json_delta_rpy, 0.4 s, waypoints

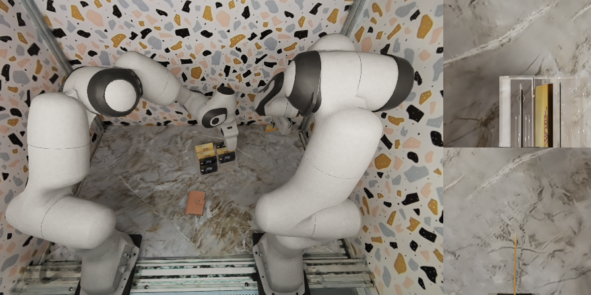R 523 -360 174, 7 0 -100, 96 25 7, 1. L 459 -119 121, -5 -2 -100, -96 -27 5, 1. Camera -208 -72 868, 65 -3 -76, -2 -100 2

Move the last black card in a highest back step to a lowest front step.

{"right": {"grip": 0.00}, "left": {"position": {"x": -0.2, "y": 4.6, "z": 18.5}, "rotation": {"roll": 0.7, "pitch": -0.7, "yaw": 0.0}, "grip": 0.00}}
